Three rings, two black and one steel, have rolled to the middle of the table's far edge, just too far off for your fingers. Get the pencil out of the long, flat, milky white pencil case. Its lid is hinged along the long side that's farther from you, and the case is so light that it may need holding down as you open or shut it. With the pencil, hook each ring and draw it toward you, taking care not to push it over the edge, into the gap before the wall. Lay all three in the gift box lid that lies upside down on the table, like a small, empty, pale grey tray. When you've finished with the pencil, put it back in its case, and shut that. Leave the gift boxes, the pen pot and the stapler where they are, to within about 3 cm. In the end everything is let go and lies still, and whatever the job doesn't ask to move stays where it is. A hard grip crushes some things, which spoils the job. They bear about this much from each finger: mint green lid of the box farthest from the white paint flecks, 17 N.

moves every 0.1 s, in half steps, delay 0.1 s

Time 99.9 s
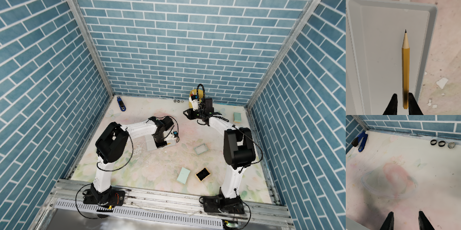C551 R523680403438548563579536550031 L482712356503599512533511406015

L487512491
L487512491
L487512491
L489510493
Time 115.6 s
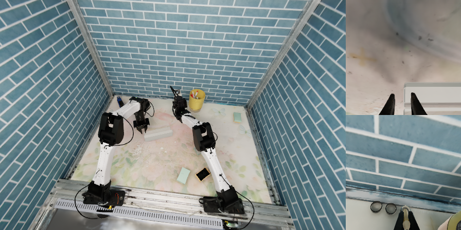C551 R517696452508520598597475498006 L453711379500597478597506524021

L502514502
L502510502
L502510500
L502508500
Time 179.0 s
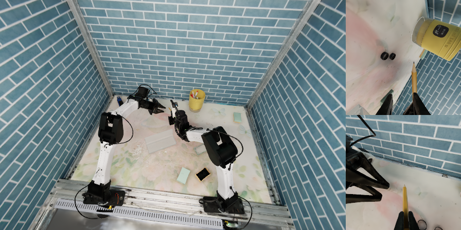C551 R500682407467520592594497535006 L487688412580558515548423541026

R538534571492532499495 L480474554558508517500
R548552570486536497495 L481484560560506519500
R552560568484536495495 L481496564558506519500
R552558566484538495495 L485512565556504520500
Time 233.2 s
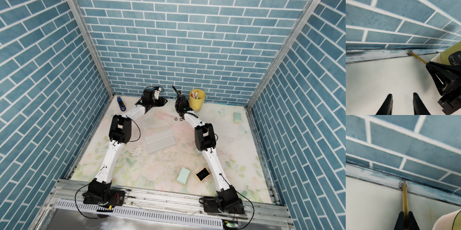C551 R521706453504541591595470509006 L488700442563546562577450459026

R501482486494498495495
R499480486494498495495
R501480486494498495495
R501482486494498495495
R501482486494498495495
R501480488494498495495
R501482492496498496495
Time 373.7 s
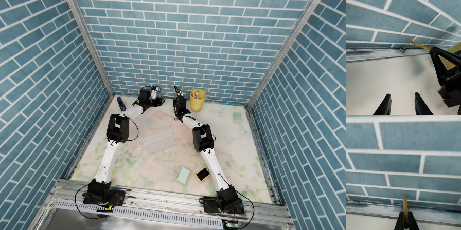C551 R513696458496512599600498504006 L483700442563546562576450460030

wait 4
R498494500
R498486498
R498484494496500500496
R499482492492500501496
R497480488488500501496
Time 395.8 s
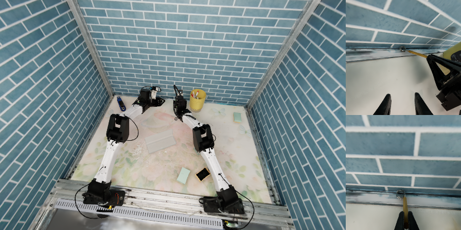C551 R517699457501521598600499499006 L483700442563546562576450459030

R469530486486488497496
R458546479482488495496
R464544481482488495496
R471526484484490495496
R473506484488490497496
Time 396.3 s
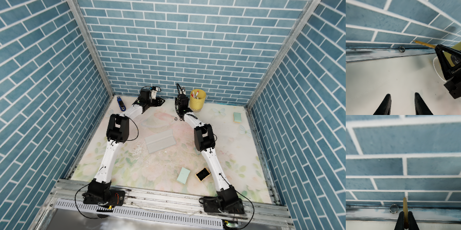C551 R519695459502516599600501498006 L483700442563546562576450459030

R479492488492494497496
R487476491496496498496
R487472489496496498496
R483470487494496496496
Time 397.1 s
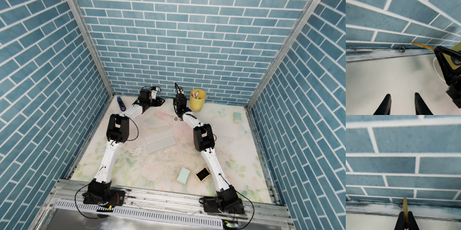C551 R514694457498519598600501502006 L483700442563546562576450459030

R481490486492496495496
R485488487492498495496
R489486489494498496496
R491482491
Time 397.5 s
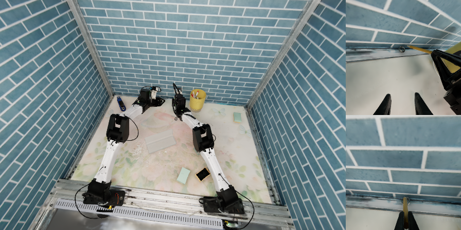C551 R512696456497521598600500503006 L483700442563546562576450459030

R493480493
R495480492
R495480492
R496480494
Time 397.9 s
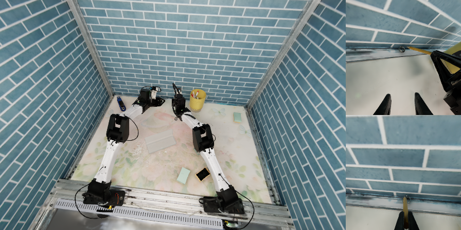C551 R512695456497522598600499504006 L483700442563546562576450459030

R496490494
R498504496
R500514498
R504516500
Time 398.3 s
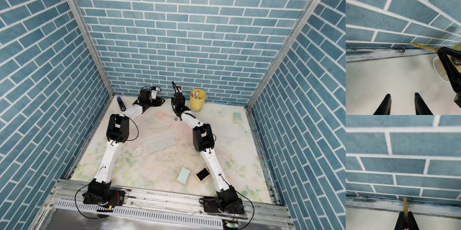C551 R511691455496521598600499504006 L483700442563546562576450459030

R504512500
R502510502
R502510502
R502510502
R502508502
R502508502
R502508502
R502518500
R504526498500498498496
R506536498
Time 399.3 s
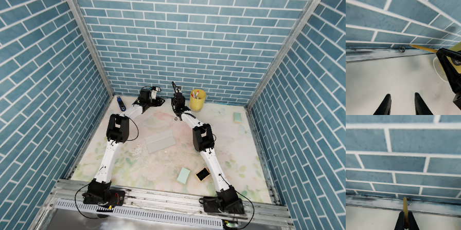C551 R511692455496522597600499504006 L483700442563546562576450459030

R508540499498500498496
R508526503
R508518505502500500496
R508522505
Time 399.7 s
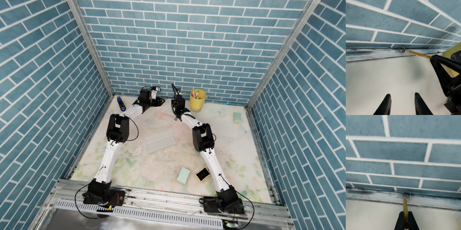C551 R511697454497524597600497504006 L483700442563546562576450459030

R508530503
R508536503
R506540502498500500496
R506546502
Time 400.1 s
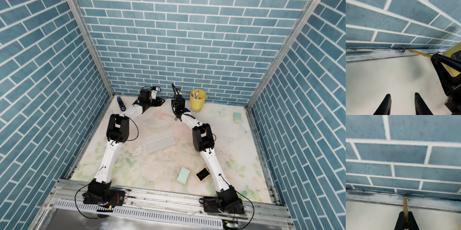C551 R511696454496523597600497504006 L483700442563546562576450459030

R506552502494500498496
R508552501
R506548500
R506538502
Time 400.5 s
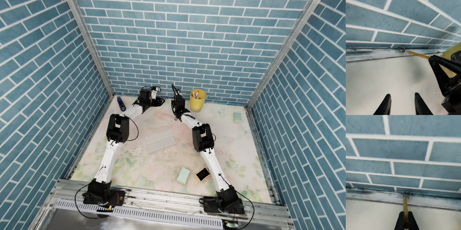C551 R511698454496524597600497504006 L483700442563546562576450459030

R506534502
R506532502
R506532502
R506530502
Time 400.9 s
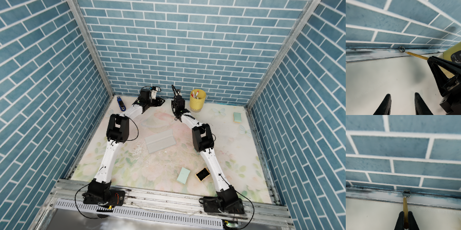C551 R511699454496524597600497504006 L483700442563546562576450459030

R506522502
R504510502
R502508500
R500506500
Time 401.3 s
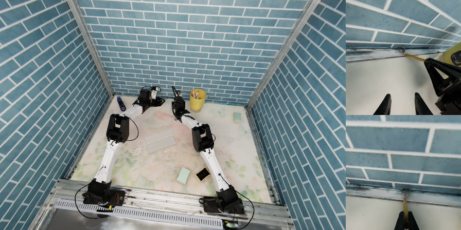C551 R512702454497525597600496504006 L483700442563546562576450460030

R500506498
R500506498
R500504498
R500504498
R500504498
R500504498
R500504498
R500504498
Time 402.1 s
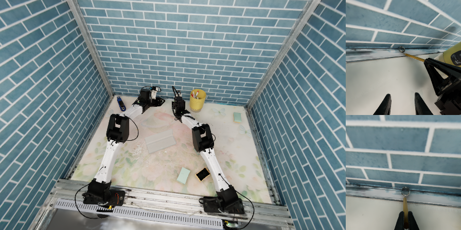C551 R512702455497525597600497504006 L483700442563546562576450460030

R500504498
R500504498
hold
R500510498
R502514498
R502518498
R502520498
R502518500
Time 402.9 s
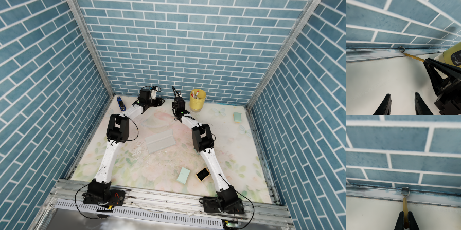C551 R512702455496524597600497504006 L483700442563546562576450460030

R504518500
R504518500
R504516502
R504514502498502500496
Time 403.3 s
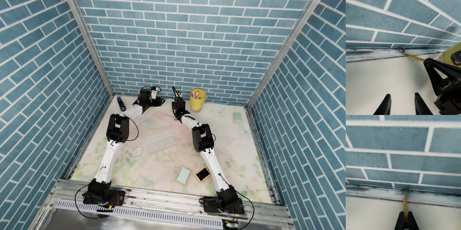C551 R512702455496524597600497505006 L483700442563546562576450460030

R502512502
R504508502
R504504504500502500496
R502504502
R502504502
R504504504
R504504504
R502504502
R504504502
R502504502
R502502502
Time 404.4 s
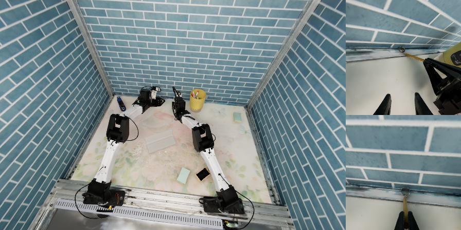C551 R512703455496524597600497505006 L483700442563546562576450460030

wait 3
R502506500
R504510500
R504510500
R504512500
R504512500
R504510502
R504508502
R504506502502502500496
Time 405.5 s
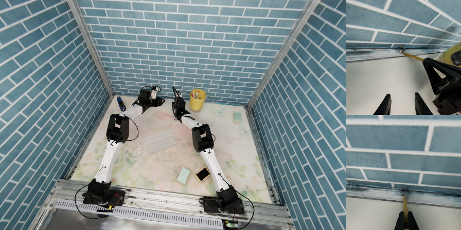C551 R512703455496523597600497504006 L483700442563546562576450460030

R504504502
R504502502
R504502502
R504502502
R504502502
R504502502
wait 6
R504500500500500500507
R504500500
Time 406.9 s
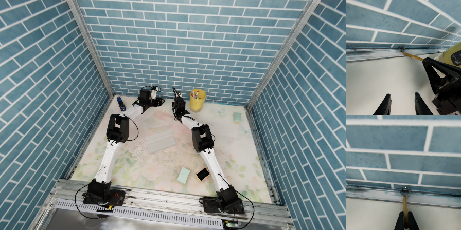C551 R512703455497523597600497504006 L483700442563546562576450460030

R504500500
R504500500
R504502500
R504500500
R504498502
R504496502502500502500
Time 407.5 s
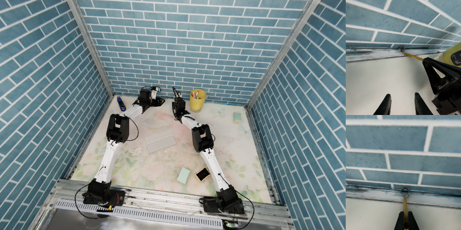C551 R512703455497523597600497504006 L483700442563546562576450460030

R504494502
R504492502
R504490504
R504488504
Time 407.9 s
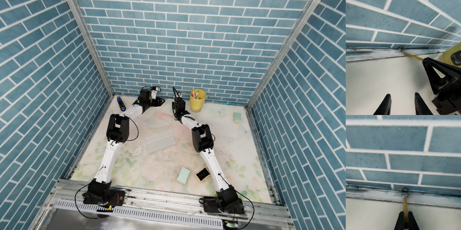C551 R512703455497522597600497504006 L483700442563546562576450460030

R504486504
R504484504504500502500
R504482506
R504480506
R504480506
R504480506
R504480506
R504480506
R504480506
R504480506
R502480506
R502482506
R502482504
R502482504506502502500
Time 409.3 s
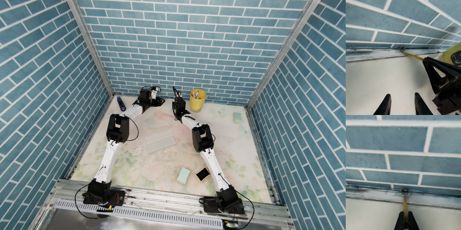C551 R512703456496523597600497504006 L483700442563546562576450460030

R502484504506502502500
R502484504506502502500
R502484504
R502484504
R502484504
R500484502
R500486502
R500486502
R500486502
R496488502
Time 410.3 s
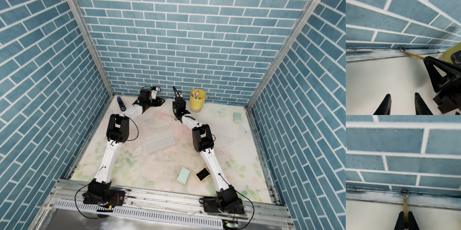C551 R514702456498522598600497502006 L483700442563546562576450460030

R488494499
R473512490492492499500
R469518486490492499500
R471520488490492499500
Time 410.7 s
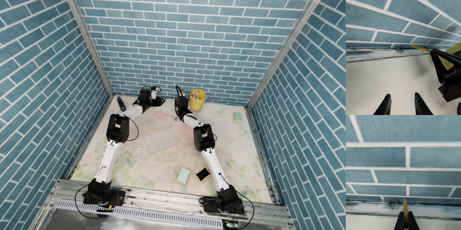C551 R518699458501516599600499499006 L483700442563546562576450460030

R473518488490492499500
R477516490492494499500
R487510493494496498500
R498504498
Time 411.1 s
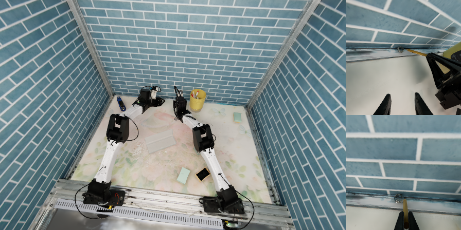C551 R514701457498520598600498502006 L483700442563546562576450460030

R504500500
R506496502
R506494502
R506494502
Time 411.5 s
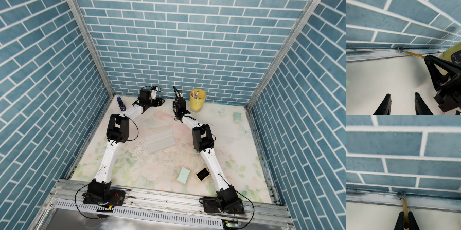C551 R514702456497522598600498503006 L483700442563546562576450460030

R506494502
R506494502
R504494502
R502494502
R500494500
R500482502504500502504
R500472502
R500462502506500502500
R500450502508500503500
R500446502508500503500
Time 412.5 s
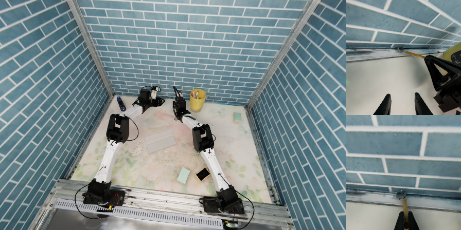C551 R514702456497521598600498503006 L483700442563546562576450460030

R500444502508500503500
R498452502508500503500
R498464502506500502500
R494474498
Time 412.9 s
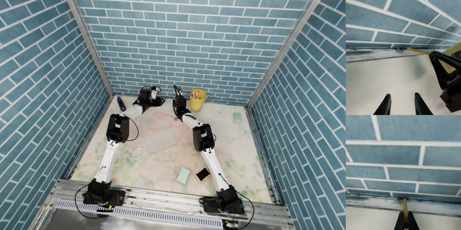C551 R514698456497520598600499503006 L483700442563546562576450460030

R492476497506498502500
R488478495506496500500
R487476493506496500500
R481470493508494499500
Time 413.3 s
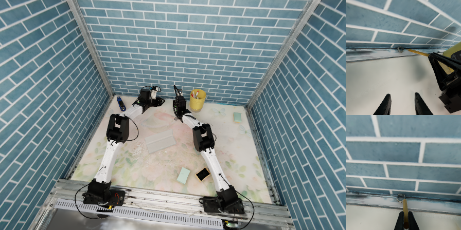C551 R514699456497520598600498503006 L483700442563546562576450460030

R477464494510494499500
R478460496510494501500
R478460498510494501500
R482464497508496499500
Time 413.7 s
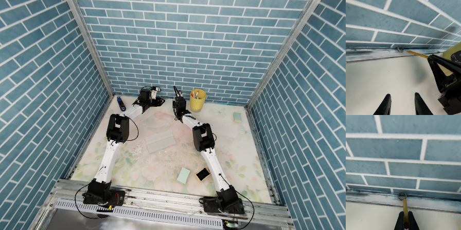C551 R513699455496520598600498504006 L483700442563546562576450460030

R484466497508496499500
R486466497508496499500
R486466497508496499500
R486468499506498502500
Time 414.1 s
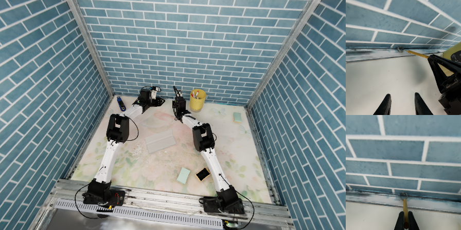C551 R512698455495519598600498505006 L483700442563546562576450460030

R490476501
R496490500
R500496502
R504498504
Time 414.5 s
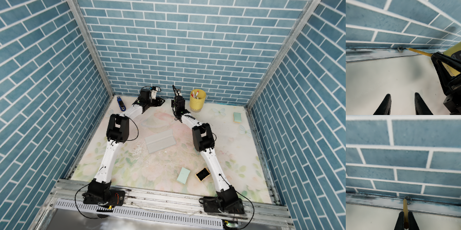C551 R510695455494517598600498506006 L483700442563546562576450460030

R504498504
R504498502
hold
R504504502
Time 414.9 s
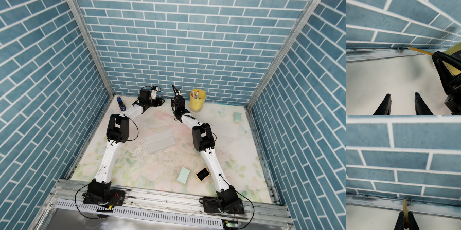C551 R510695455494516598600498506006 L483700442563546562576450460030

R504502502
R504504502
R504506500
R504508500
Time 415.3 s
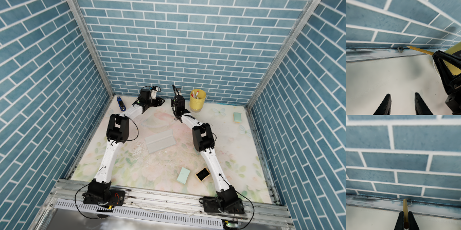C551 R510694455494516599600498506006 L483700442563546562576450460030

R502508500
R502514500
R502520500498500498500
R504528500496500496500
R504536500494500496500
R506544500494500496500
R506552500492500497500
R506558500492500497500
R506566498490500495500
R506572498490500495500
R508578497488500495500
R508582497488500495500
R508584497488500495500
R508584497488500495500
R508580497488500495500
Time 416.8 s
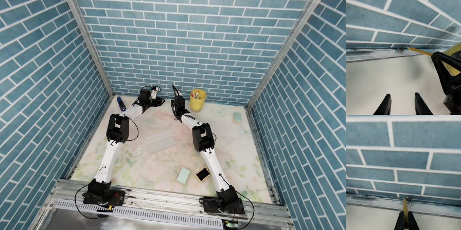C551 R510695455494517598600498506006 L483700442563546562576450460030

R508572497490500495500
R510570497490502495500
R510568499490502495500
R510570499490502497500
